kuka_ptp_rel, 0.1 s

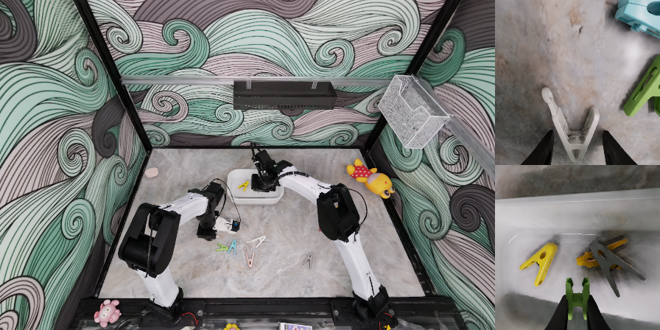R joints 35 137 114 -42 -1 34, 465 20 42, 35 25 -90, 6 -97 -25, 18. L joints -20 100 57 -47 0 75, 268 210 13, 0 1 -100, -100 8 0, 47. Camera -118 74 872, 65 -1 -76, 0 -100 1

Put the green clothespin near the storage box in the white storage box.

R: PTP_REL {A1 0.04, A2 0.12, A3 0.00, A4 -0.21, A5 0.11, A6 0.00}
R: GRIP(31.2)
L: PTP_REL {A1 -0.05, A2 -0.30, A3 0.22, A4 -0.45, A5 -0.05, A6 -0.03}
L: GRIP(35.7)
